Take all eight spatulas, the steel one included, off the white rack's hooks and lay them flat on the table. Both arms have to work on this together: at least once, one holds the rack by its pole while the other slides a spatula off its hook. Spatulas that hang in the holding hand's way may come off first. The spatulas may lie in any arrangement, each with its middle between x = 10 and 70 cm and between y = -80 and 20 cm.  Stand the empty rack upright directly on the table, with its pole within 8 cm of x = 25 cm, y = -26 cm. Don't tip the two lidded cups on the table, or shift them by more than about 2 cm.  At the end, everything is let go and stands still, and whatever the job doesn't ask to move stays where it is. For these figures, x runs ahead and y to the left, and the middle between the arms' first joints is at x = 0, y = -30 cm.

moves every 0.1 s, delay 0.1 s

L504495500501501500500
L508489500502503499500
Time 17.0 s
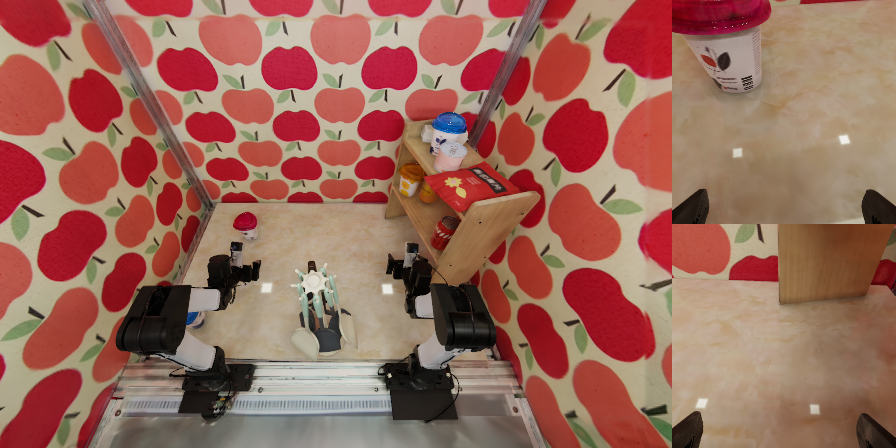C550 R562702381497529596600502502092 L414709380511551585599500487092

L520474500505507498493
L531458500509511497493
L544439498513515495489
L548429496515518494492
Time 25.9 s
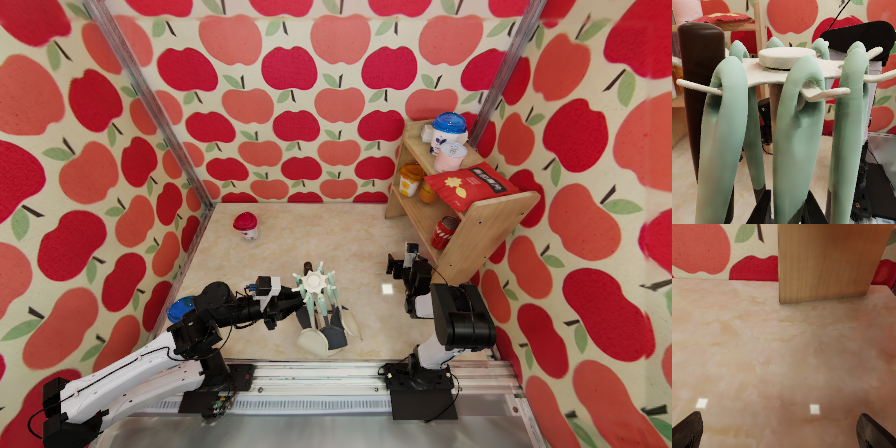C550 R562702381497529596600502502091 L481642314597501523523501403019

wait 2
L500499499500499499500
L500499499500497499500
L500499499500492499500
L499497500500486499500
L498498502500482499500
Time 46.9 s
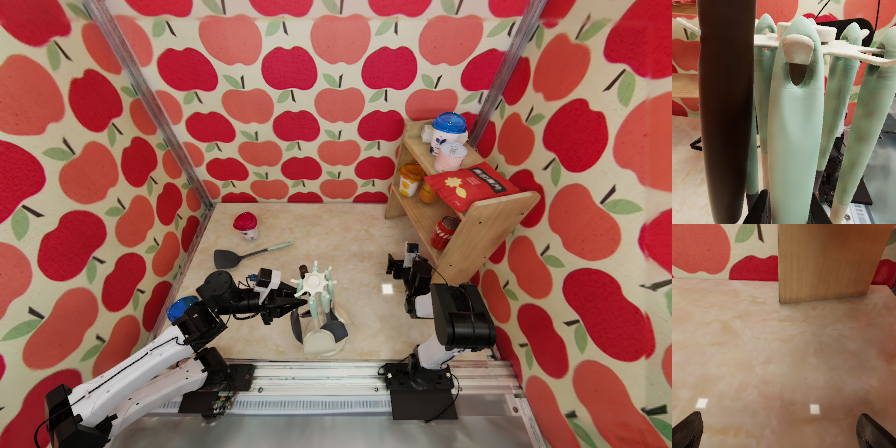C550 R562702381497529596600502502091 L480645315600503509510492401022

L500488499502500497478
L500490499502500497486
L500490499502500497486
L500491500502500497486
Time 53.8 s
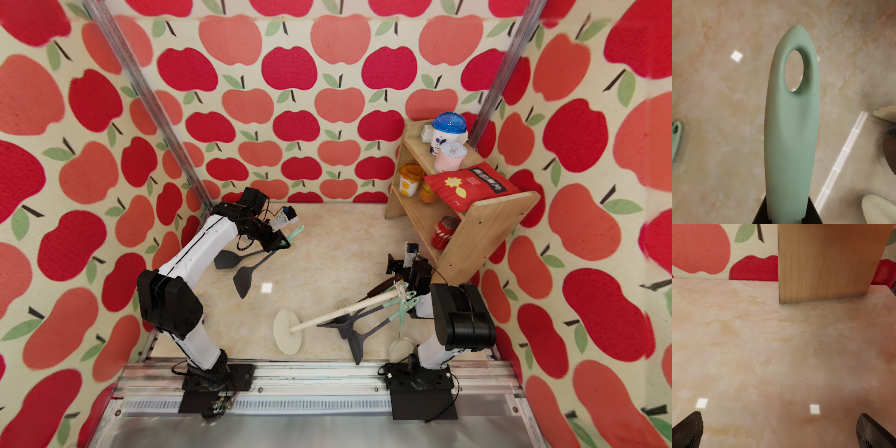C550 R562702381497529596600502502091 L458675375550585518554485417015

L458572536487490534490
L457570526488491532490
L458567520488493531490
L465559512490495525490
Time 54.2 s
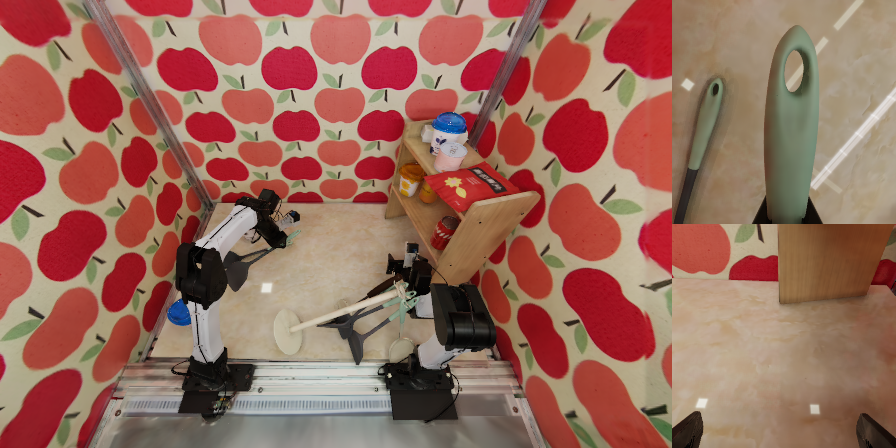C550 R562702381497529596600502502091 L449697388521597511565494424015

L471552508492496521490
L479544502495497515490
L486538501497498510490
L490533498498499507490
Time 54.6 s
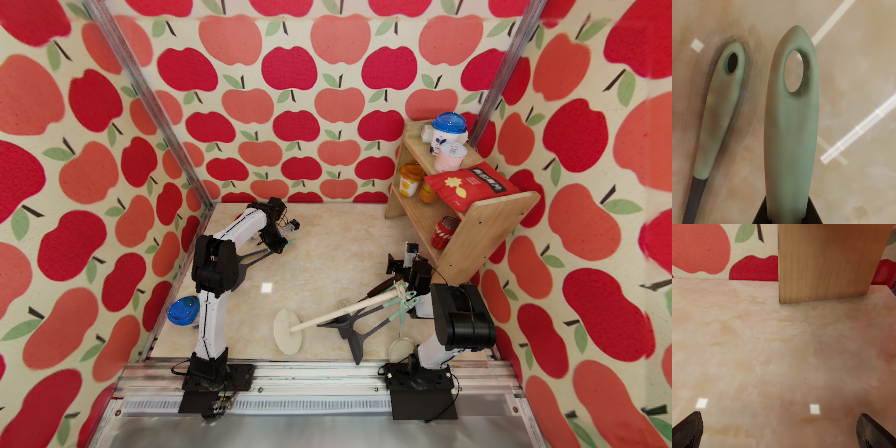C550 R562702381497529596600502502091 L442712392505600506568501427015

L492533495496499505490
L493529493496499505490
L493525493495499504490
L493519492495500504490
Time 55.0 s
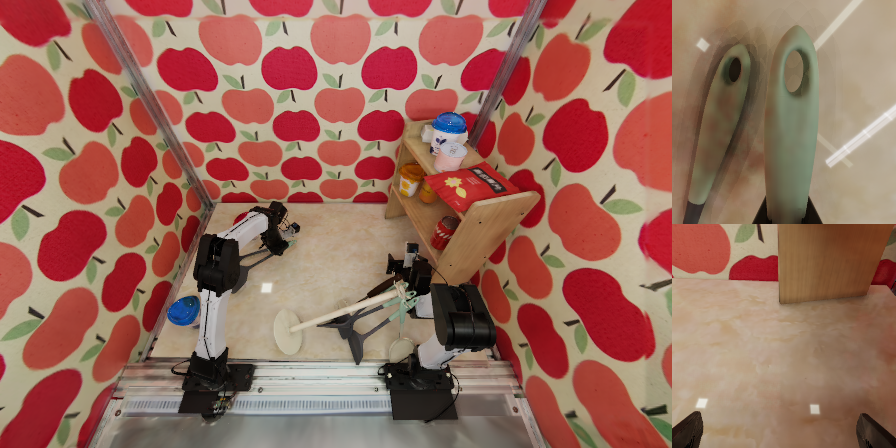C550 R562702381497529596600502502091 L442718394503600508568503427015

L493516491495500504490
L493514490495500504490
L493514489494500504490
L493514489494500504490
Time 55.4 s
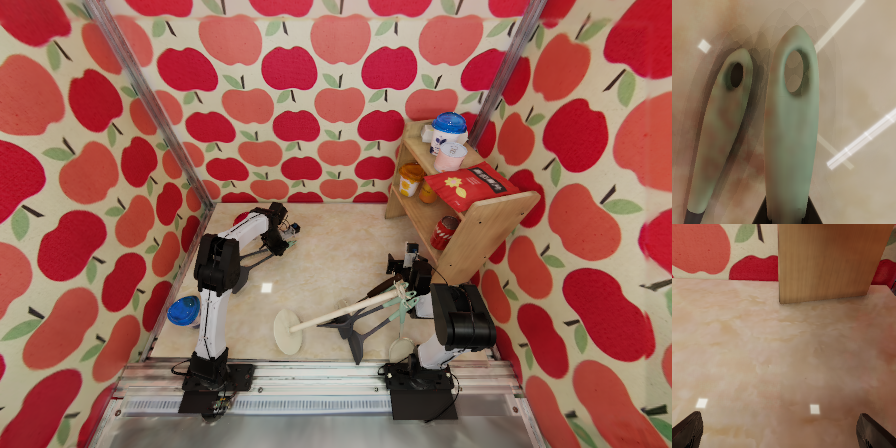C550 R562702381497529596600502502091 L442719394503600508568504427015

L493513489494500504490
L493512489494500504490
L494509490495500503490
L496504493497500502490
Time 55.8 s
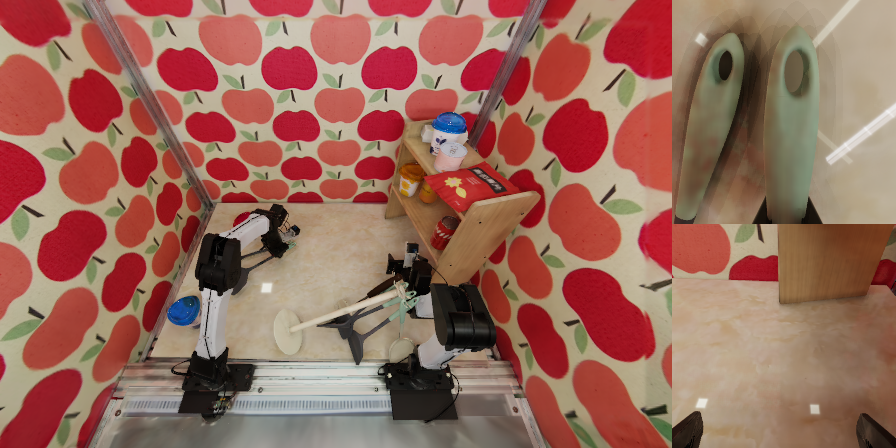C550 R562702381497529596600502502091 L441722393501600505568503427015

L498501496
hold
hold
hold
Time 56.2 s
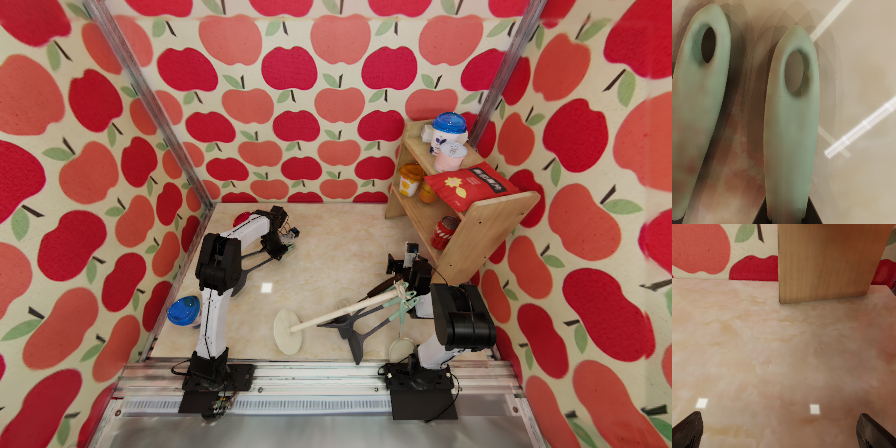C550 R562702381497529596600502502091 L440723391500600503568503427015

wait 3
L501498501
L501498501
L501498501
L501498501
L501498501
L501499501
hold
hold
L501498501
L501499501500500500514
L501499501500500500514
L501499501501500500512
L502498503
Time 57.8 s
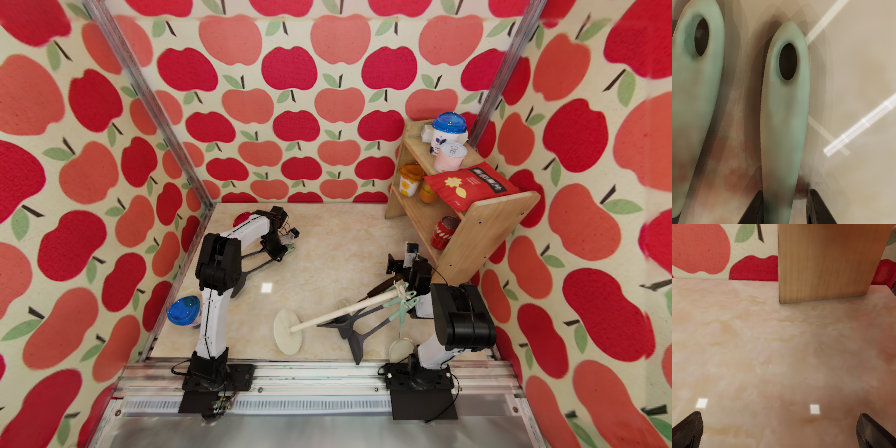C550 R562702381497529596600502502091 L440723391499600502568502427027

L502499503
L502499503
L502498503
L502497503
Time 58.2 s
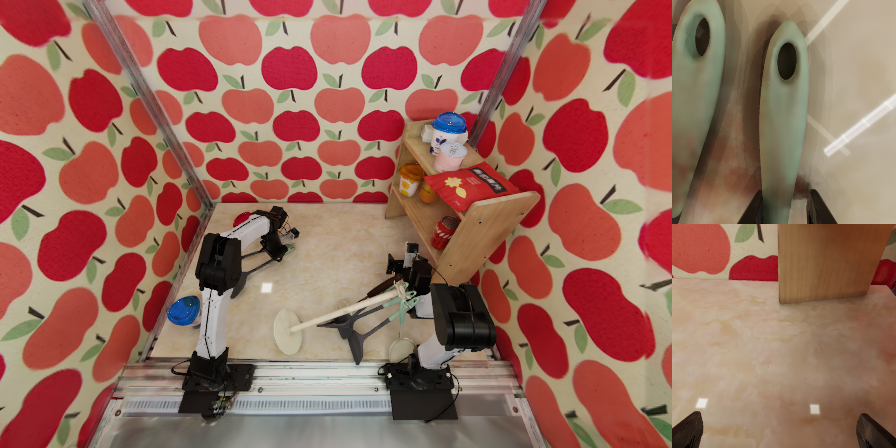C550 R562702381497529596600502502091 L440723391499600502568502427027

L502484502
L501471501
L515455496503502499500
L527445489504504498500
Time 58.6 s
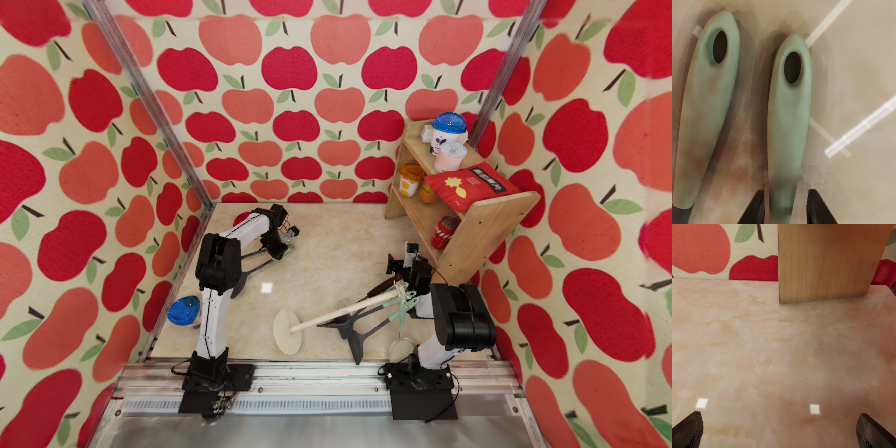C550 R562702381498529596600502502091 L440720392499600504569503427027

L546441477507508497500
L561441469510510495500
L566444460511511494500
L562450456510510493500
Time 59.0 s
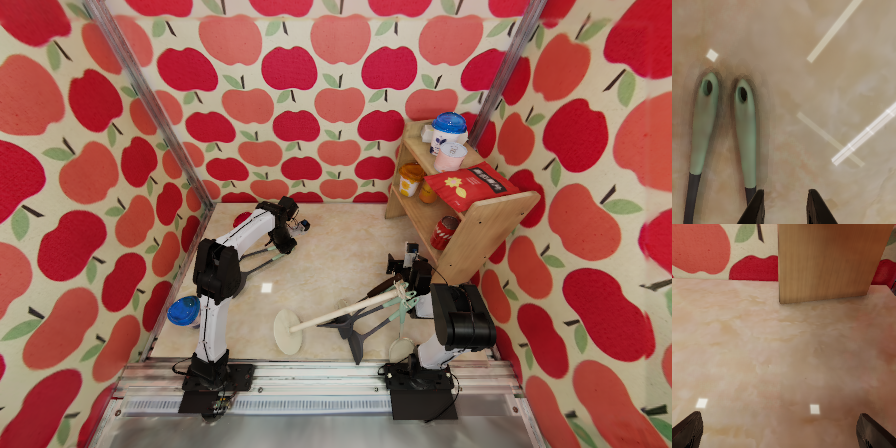C550 R562702381497529596600502502091 L455702387503599513561508421027

L556455454510509492505
L552457452509509491505
L549458448509509489500
L549456446510509487500
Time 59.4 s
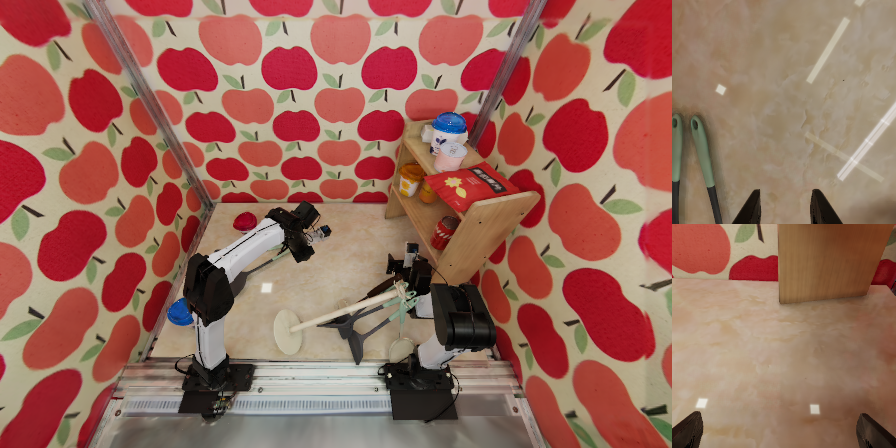C550 R562702381497529596600502502091 L475687370513597522550513414031

L545458442509510486500
L543459440508510485500
L539463436506511485500
L537466433505512484500
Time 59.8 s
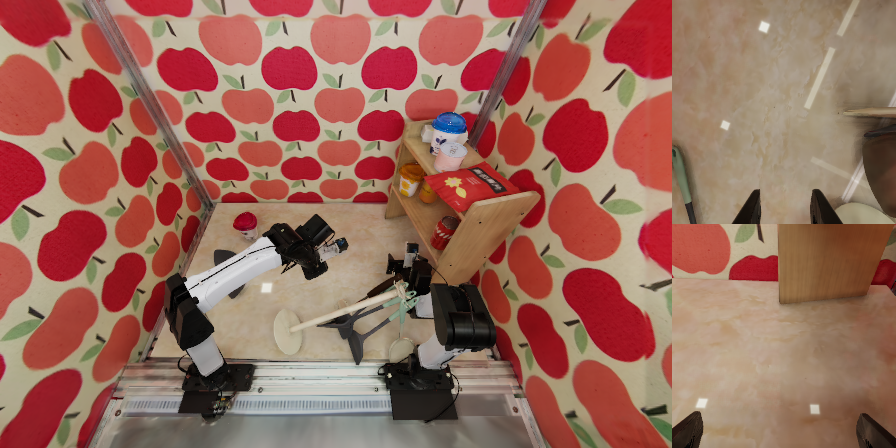C550 R562702381497529596600502502091 L490673350529592527538515409031

L531472433503512485500
L526476436501511486500
L521481447500509488505
L518485456499508489505
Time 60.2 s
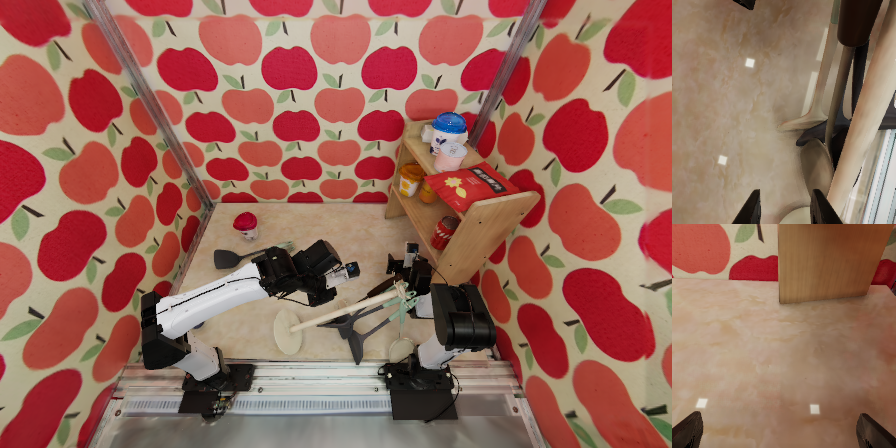C550 R562702381497529596600502502091 L499664327544586525525515404032

L513490470499505491500
L510493479499503493500
L508494489500501494500
L507495495500500495500
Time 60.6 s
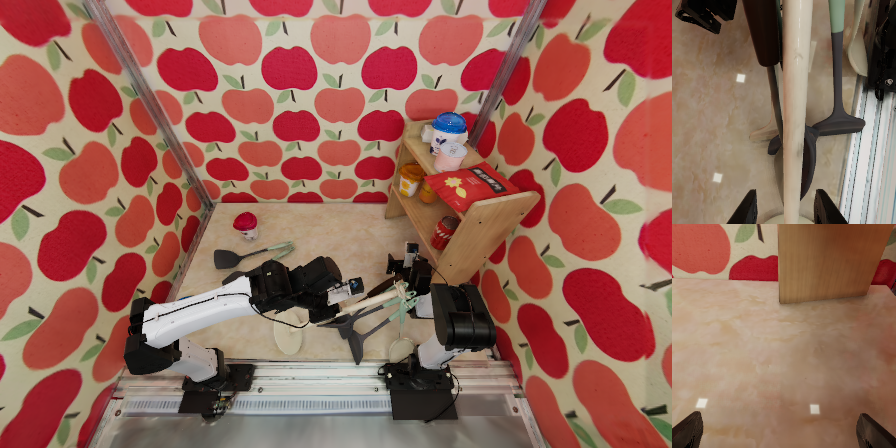C550 R562702381497529596600502502091 L502662317550584521519513403035

L505496498500500496500
L504497499500500496500
L504497499500500496500
L504497499500500496500
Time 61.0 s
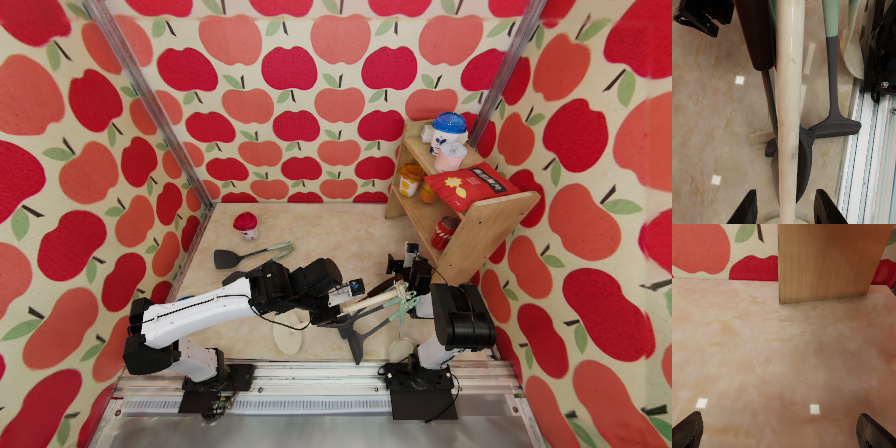C550 R562702381497529596600502502091 L502662316551583521520513403035

L503496499500500497500
L503496499
L502498498
L501499498
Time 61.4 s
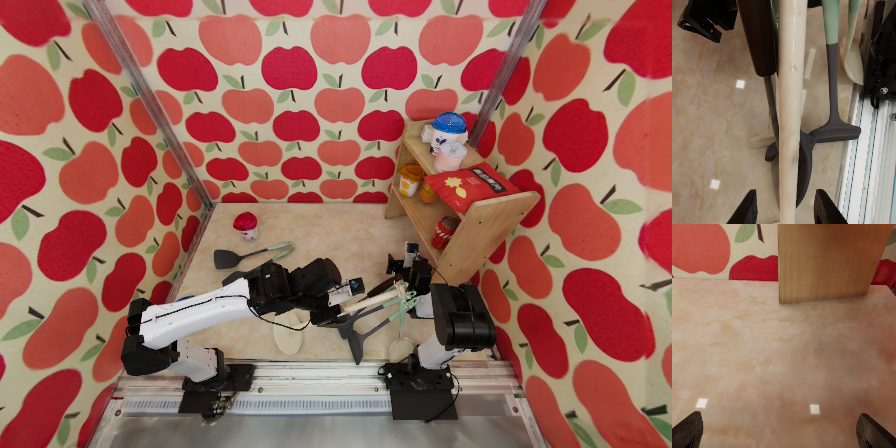C550 R562702381498529596600502502091 L503661316553582522520512403035

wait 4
L501502500
L502503501
L507510502
L512517503
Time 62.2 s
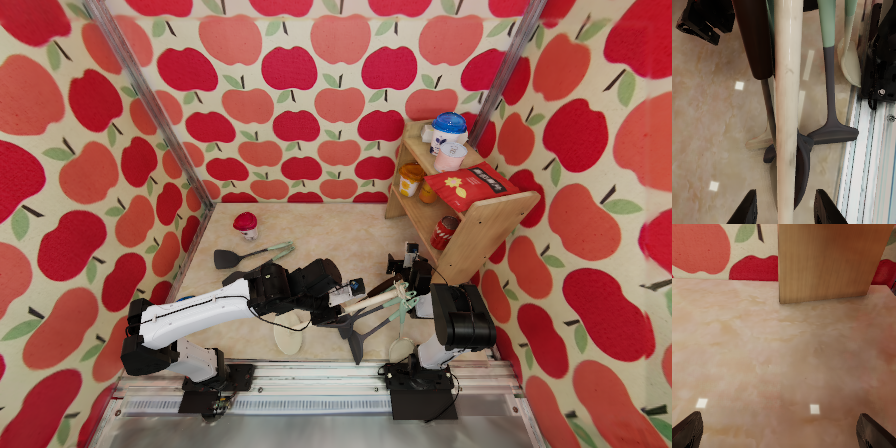C550 R562702381498529596600502502091 L503661316554582521520512403035

L517524505
L521528506
L522531507
L521531507
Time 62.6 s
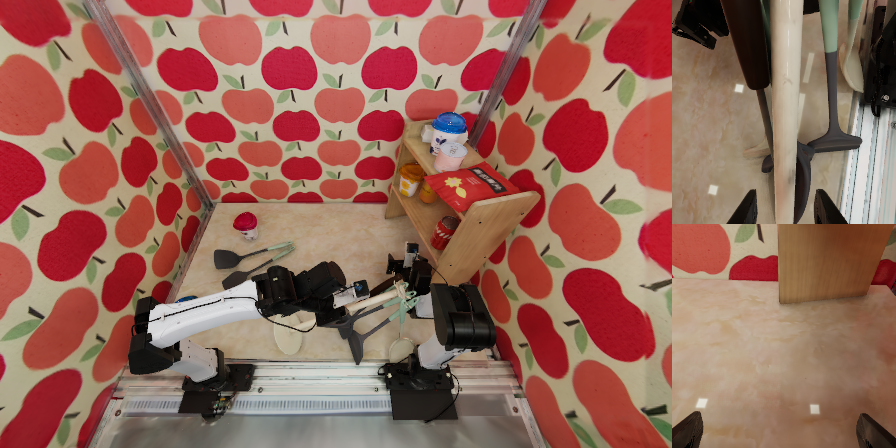C550 R562702381498529596600502502091 L507665317555581521520512403035

L517525507
L515521507
L511517505
L508515504
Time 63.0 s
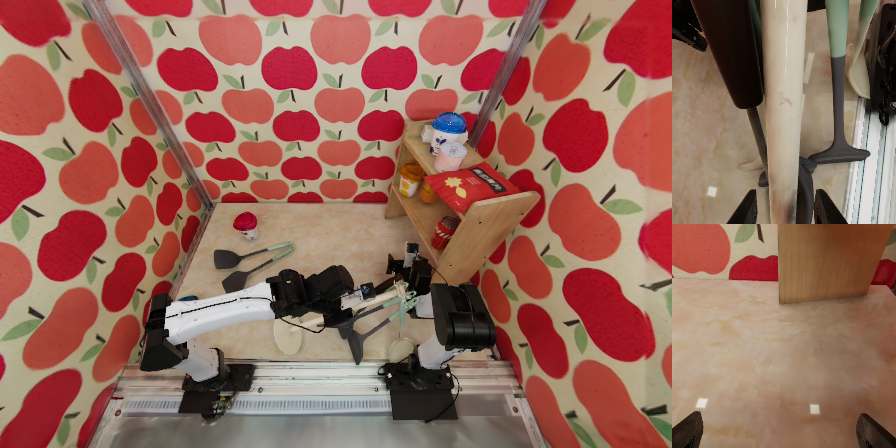C550 R562702381498529596600502502091 L511670318555581521520512403035

L506514503
L504513503500500503500
L503514503500500504500
L502514502499500504500
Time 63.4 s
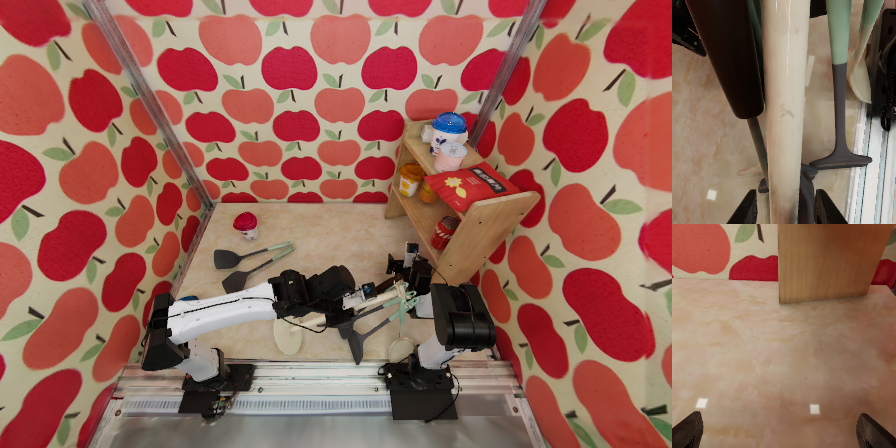C550 R562702381498529596600502502091 L512671318556580521520512403035

L502513502500500504500
L502510502
L501505502
hold
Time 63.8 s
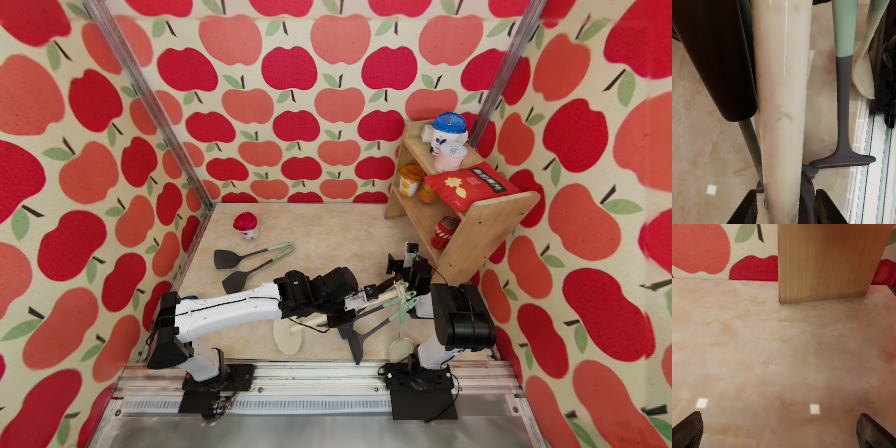C550 R562702381498529596600502502091 L513674318554582521520512403035

hold
hold
L501500501500500500490
L502502502500500500490
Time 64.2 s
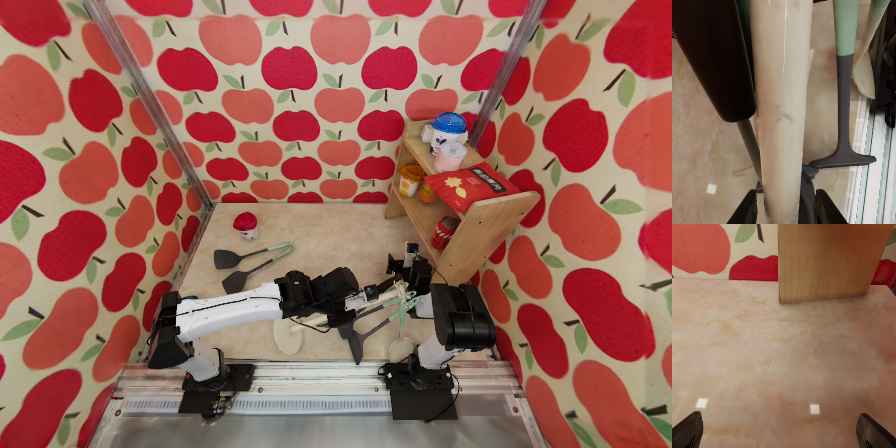C550 R562702381498529596600502502091 L513674318553582520520512403033

L502502502500500500480
L501500502500500499486
L501499502500500499493
L501499501500500499495
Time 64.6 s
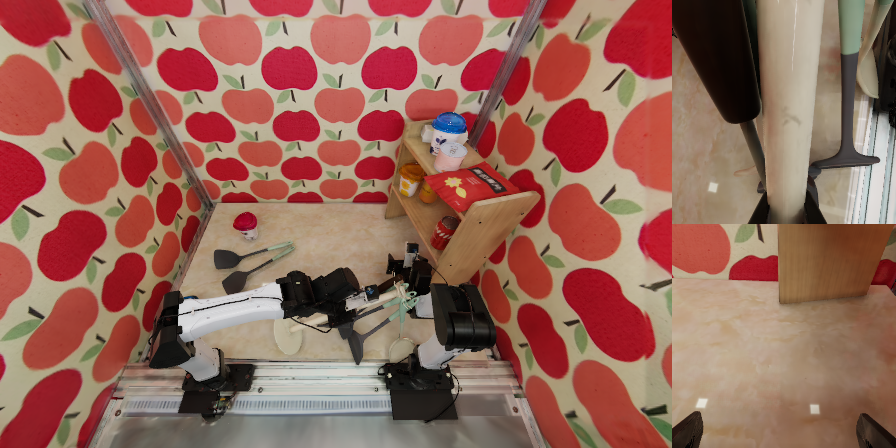C550 R562702381498529596600502502091 L513675319553582521520512403018

L501499500500501499494
L501499500500501499494
L501499500500500499482
hold
hold
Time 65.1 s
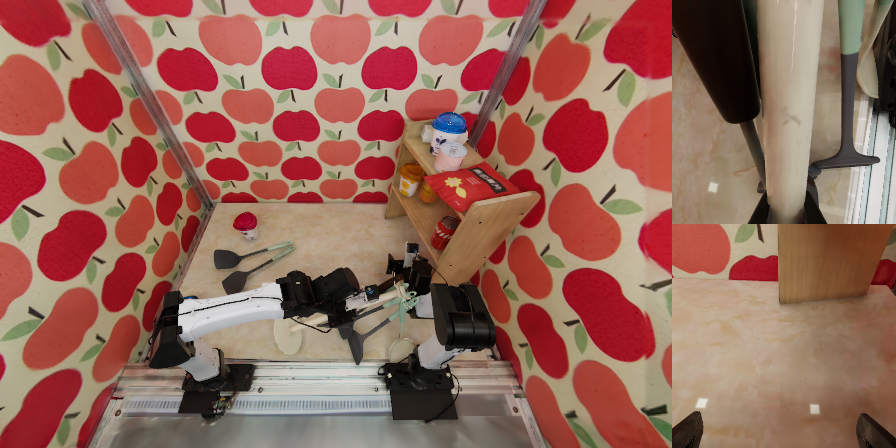C550 R562702381498529596600502502091 L513675319553582521520512403018

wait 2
L503495501500501497490
L505491501501501496490
L508487501502501494490
L510483502502501492490
L511478503503501491490
L513473504504500489490
L513469505504500487490
L513465506504499485490
L512460507505499483490
L512455508506498481490
L511448510506497479490
L511443513507496477490
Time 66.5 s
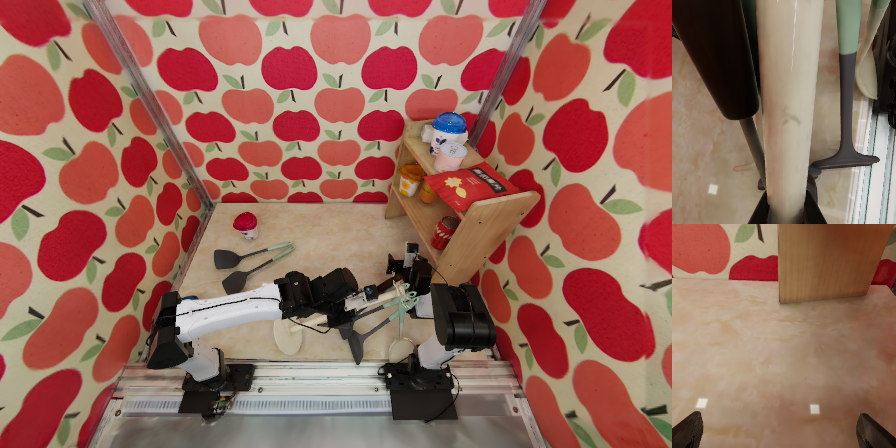C550 R562702381498529596600502502091 L512675319554582521520512403018

L509438515507495476490
L508433517508494474490
L507429519508494473490
L506425519509494472490
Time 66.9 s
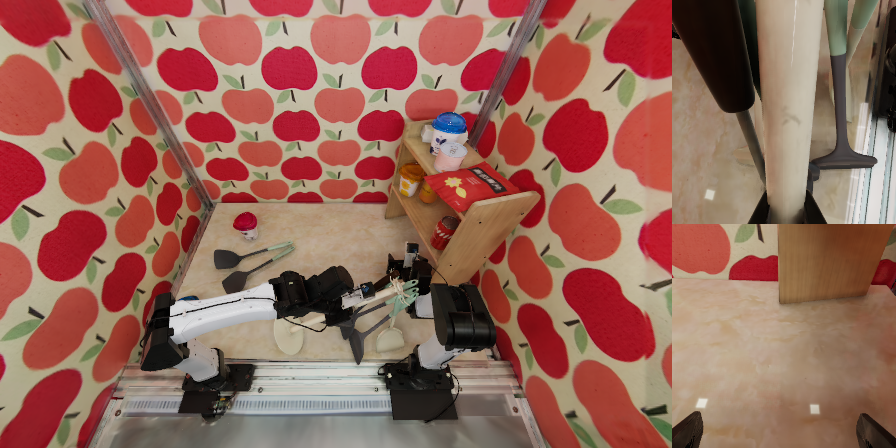C550 R562702381498529596600502502091 L511673320557579522522511403018

L505421520510494471490
L505418520511494471490
L504416521511494471490
L504415521511495470490
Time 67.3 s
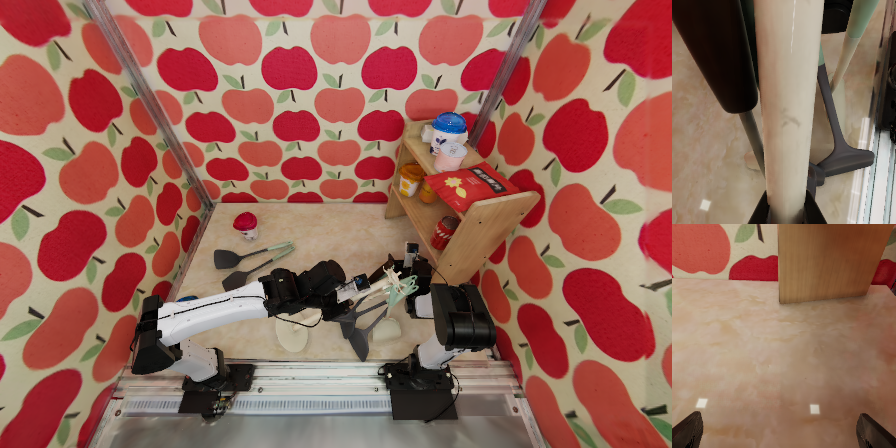C550 R562702381498529596600502502091 L510668323562574526527511404018

L503413522512495470490
L502410522512495469490
L502406523513495469490
L502401523514495468490
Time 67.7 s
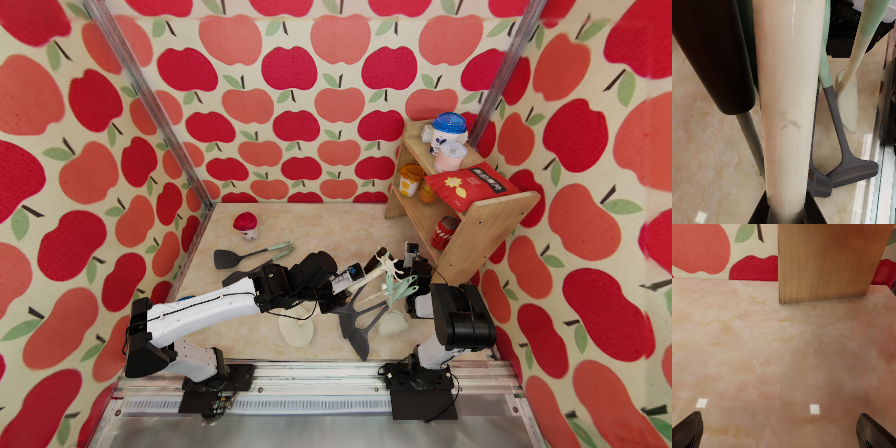C550 R562702381498529596600502502091 L508662327567569529531510405018

L501397523515496467490
L500392522516496466490
L499389522517497465490
L499386521518497464490
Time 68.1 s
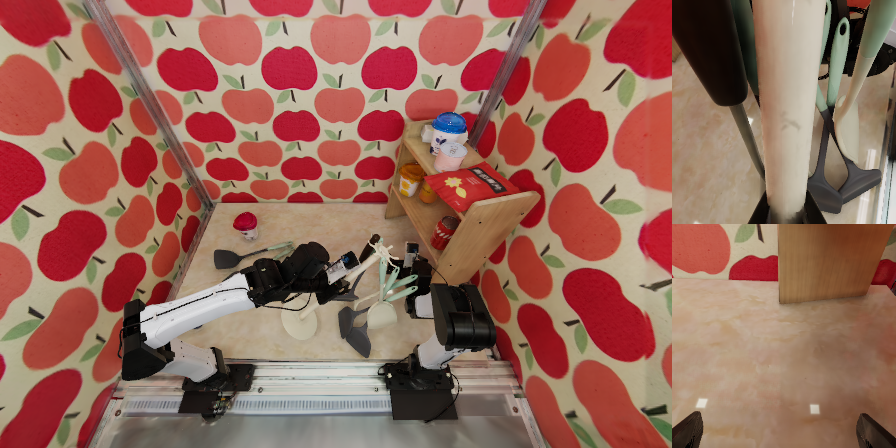C550 R562702381498529596600502502091 L507657332570564533535509407018

L498386520519498464490
L497387518520498464490
L493390517522498463490
L491392515523499462490
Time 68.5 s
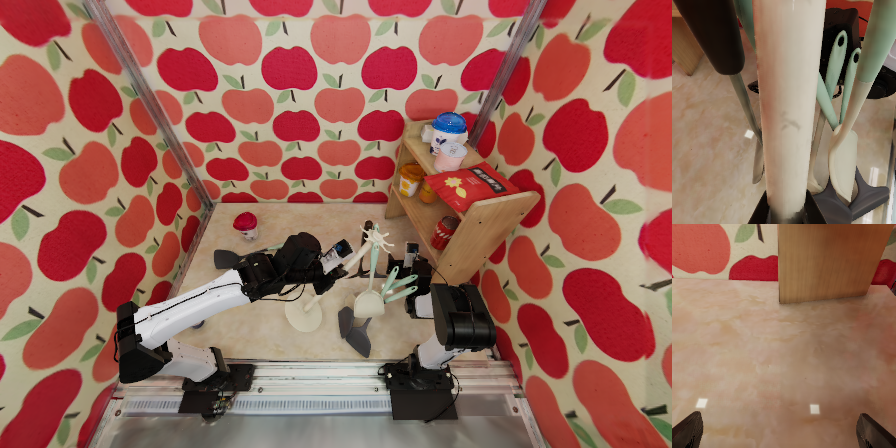C550 R562702381498529596600502502091 L505651337574557536539507408018

L487396514524500462490
L485400513524500463490
L483401512525500463490
L482399510526501462490
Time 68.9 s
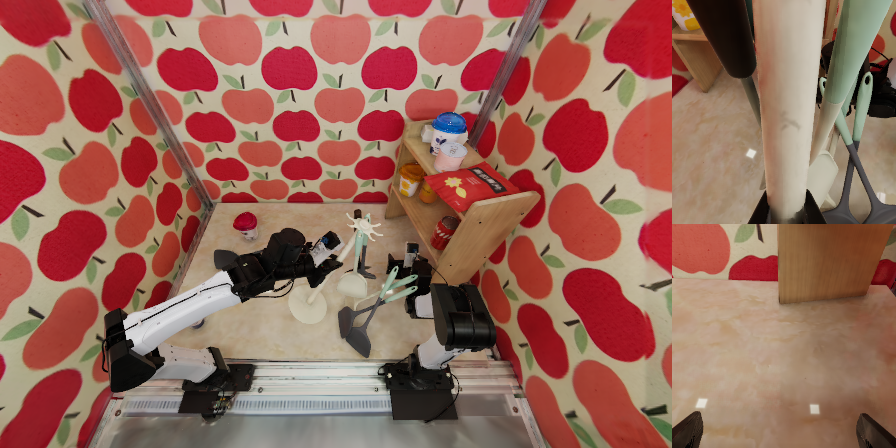C550 R562702381498529596600502502091 L501648342579546540542506409018

L482396508528502462490
L481393506529502461490
L481392503531502461490
L481392501531502461490
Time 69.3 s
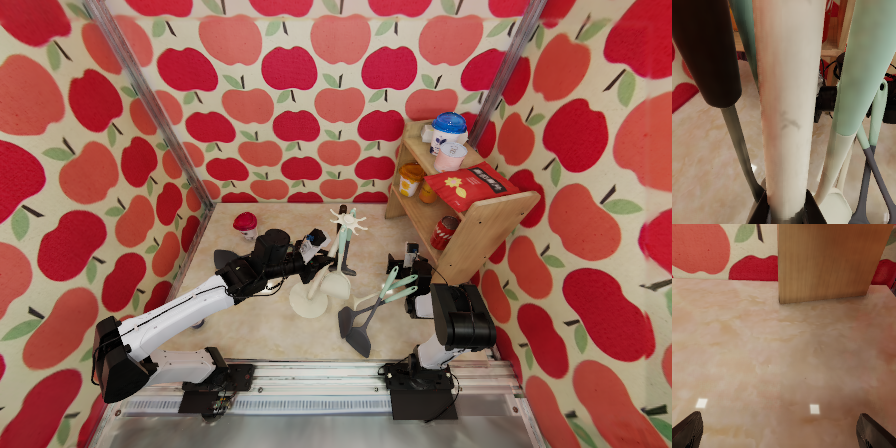C550 R562702381498529596600502502091 L496649346582538542544504410018

L481394498531502461490
L480396497531502462490
L479398496533502462490
L477398495534502461490
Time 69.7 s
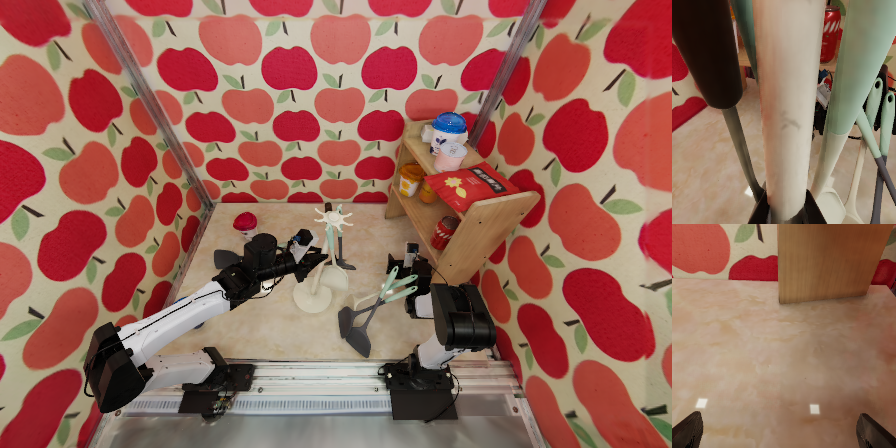C550 R562702381498529596600502502091 L491650350586525545546503411018

L476399494535501461490
L475398492536501461490
L477397490536501463490
L478397489537501464490
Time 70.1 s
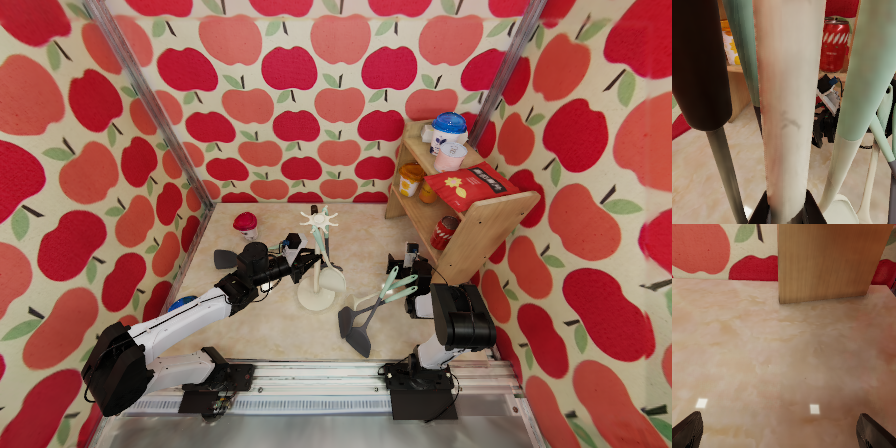C550 R562702381498529596600502502091 L486655353587513548548499412018

L481398488536501467490
L484403488534501470490
L487411488532501473490
L489418488530501475490
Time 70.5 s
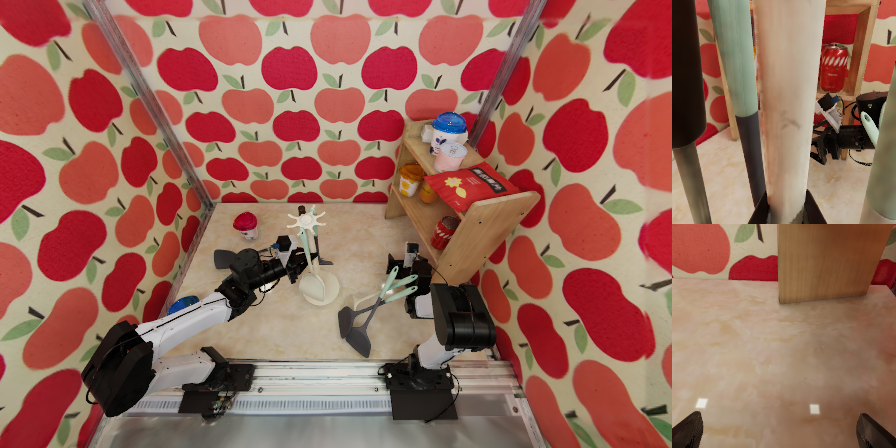C550 R562702381498529596600502502091 L483653353587500549549500413018

L489424489529500477490
L488427491528499478490
L488426491528499479490
L488423492529499479490
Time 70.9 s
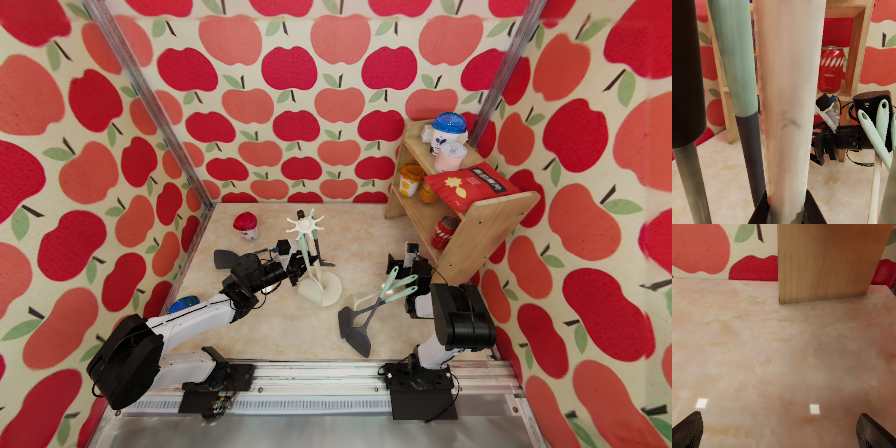C550 R562702381498529596600502502091 L484657353588498548548499412018

L488421492529498479490
L489421493528498479490
L490429494525498481490
L492438497521499484490
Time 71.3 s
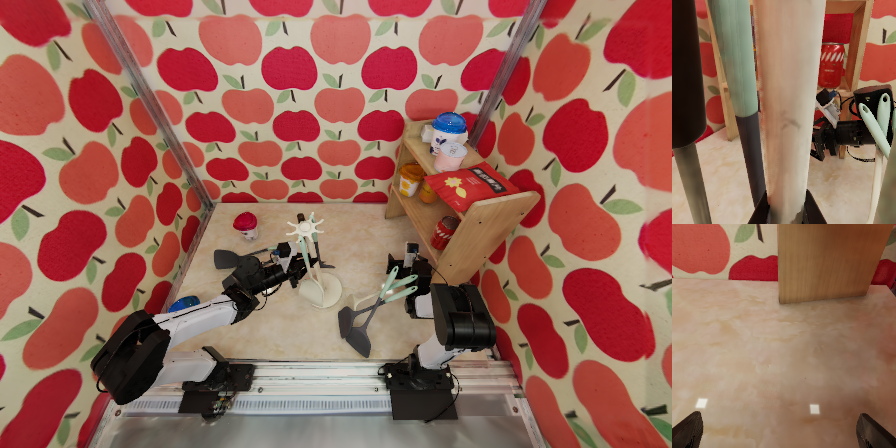C550 R562702381498529596600502502091 L483660353588497547547499412018

L494451499516499487490
L495462501512498490490
L496474502508498493490
L497487503504499496490
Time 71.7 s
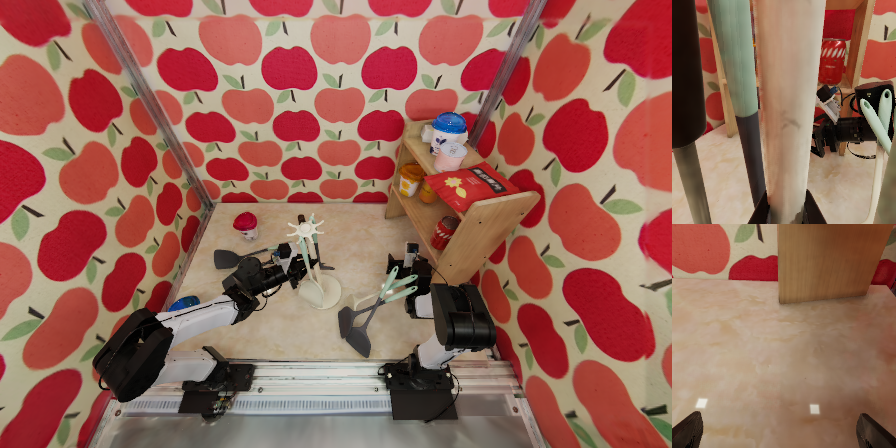C550 R562702381498529596600502502091 L483661353588498547547498412018

L497492503503499497506
L498496503501499498500
L498496502
L498496502
L498496502
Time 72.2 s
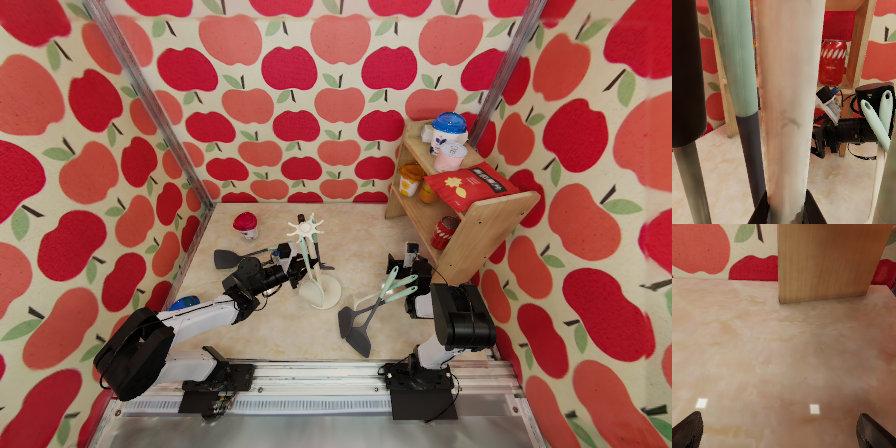C550 R562702381498529596600502502091 L483661353588498548548498412018

L498496502
L498496502
L498496502
L498496502
L498496502
L498496502
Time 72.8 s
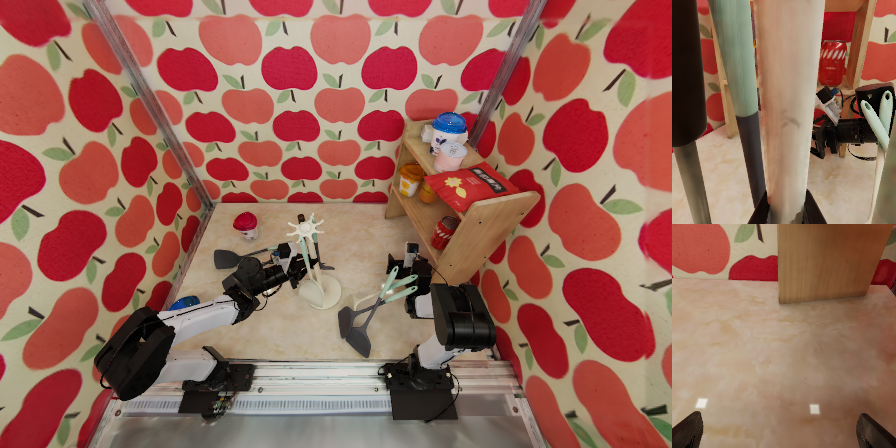C550 R562702381498529596600502502091 L483661353588497548548498412018

L498496502
L499496501
L499496501
L499496500
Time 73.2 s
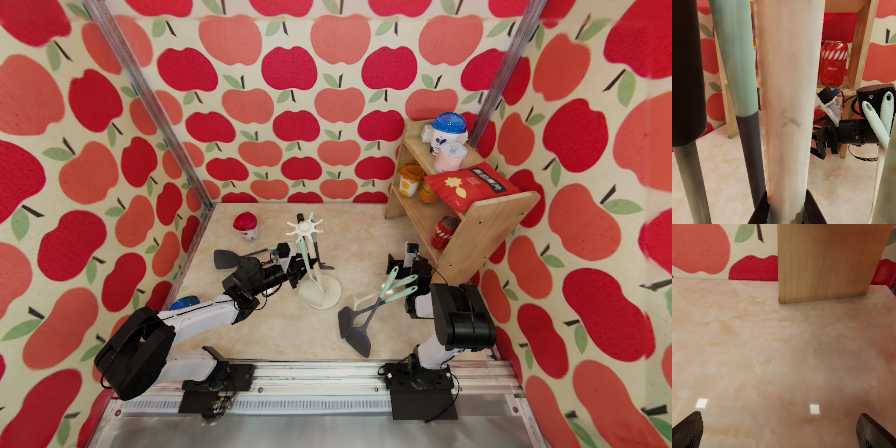C550 R562702381498529596600502502091 L483661353588497548548497412018

L499496500
L500496500
L500496500
L500496500
L500496500
L500496500
L500496500
L500497500
L500497500
L500497500
L500497500
L500497500
L500497500501500500514
L500497500501500500510
L500499500500500500506
L502508500496500502500
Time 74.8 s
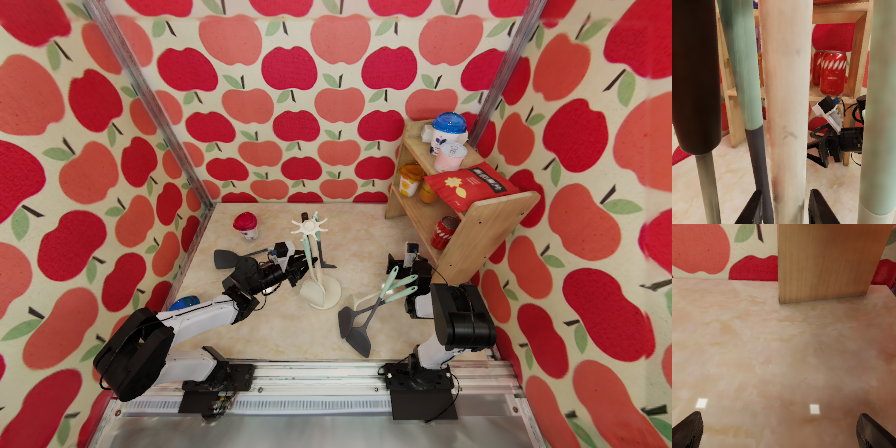C550 R562702381498529596600502502091 L482658353587492548548500412029

L502513501495500503500
L502513501494500503500
L502512500495500503500
L502511500495500503500
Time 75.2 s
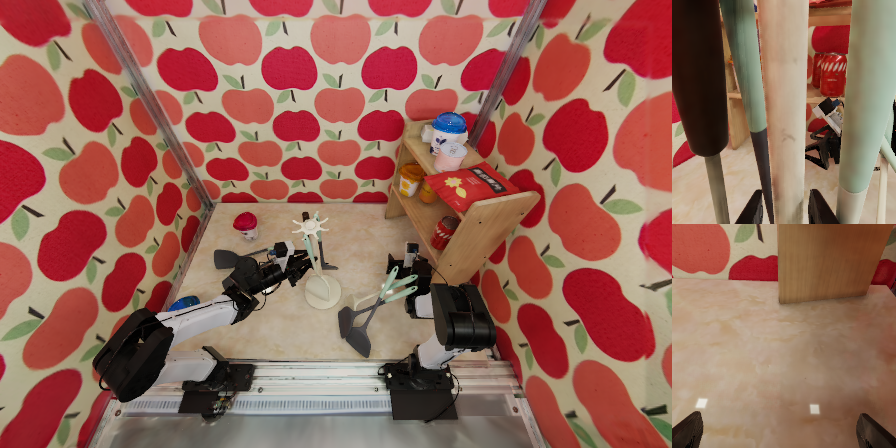C550 R562702381498529596600502502091 L482658353587493548549500413029

L499507498497501502500
L495504497
L486501491
L476501486
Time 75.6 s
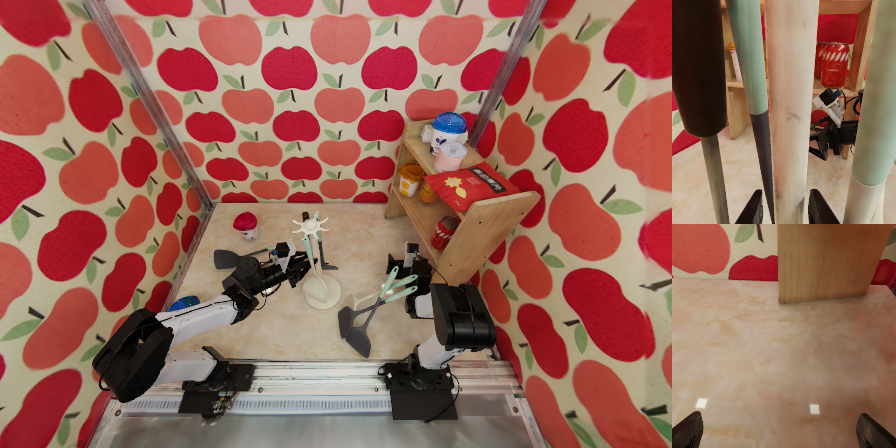C550 R562702381498529596600502502091 L482660353587497549549498413029

L467503480
L464507477498500501500
L462502474496498503500
L460497472495495505500
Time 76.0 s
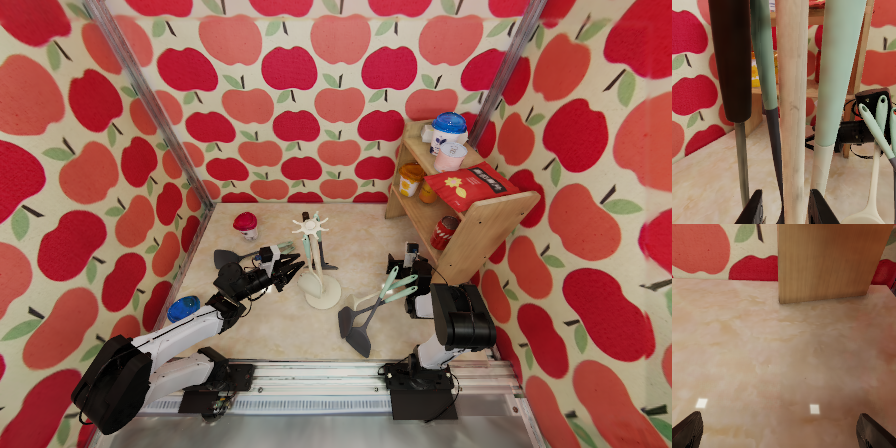C550 R562702381498529596600502502091 L471657349586494551551500414029

L470494467493494506500
L480500464490493508500
L500505463486494510500
L514503462486494510500
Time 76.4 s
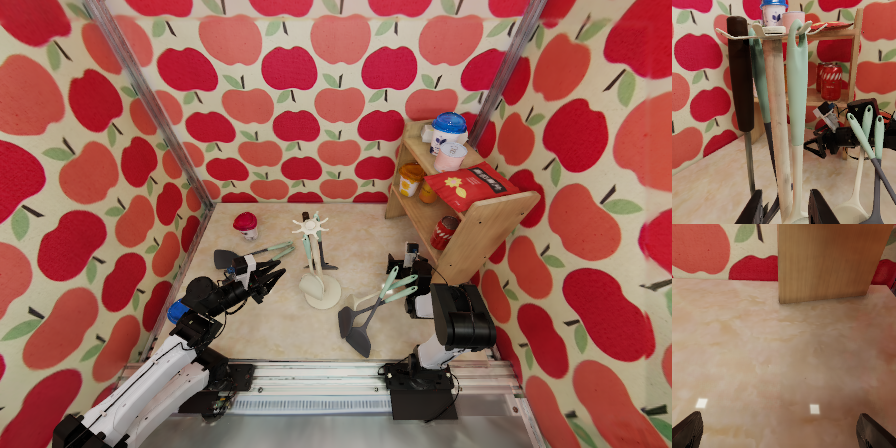C550 R562702381498529596600502502091 L462646335583492554555503416029

L526505472483494512500
L529506485481491514500
L537504503478489517500
L545503512475488518500
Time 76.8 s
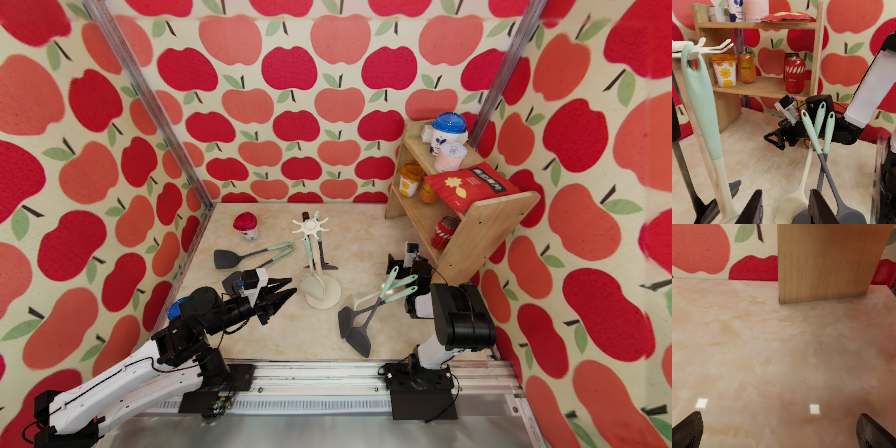C550 R562702381498529596600502502091 L474640320587506548548497413029

L553508517476487519500
L556513515477487518500
L558521511480486518500
L557526511482484518500
